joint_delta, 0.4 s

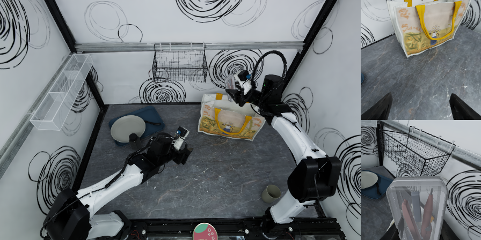R joints 3 97 90 -8 -36 -24, 496 -173 362, 75 63 -20, 66 -70 25, 44. L joints -41 72 47 -3 1 3, 301 40 205, 65 -59 -48, -68 -74 -2, 79. Camera -129 60 892, 64 -1 -77, -2 -100 0

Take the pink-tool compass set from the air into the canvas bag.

R468611636375593429456 L505486501492493484501
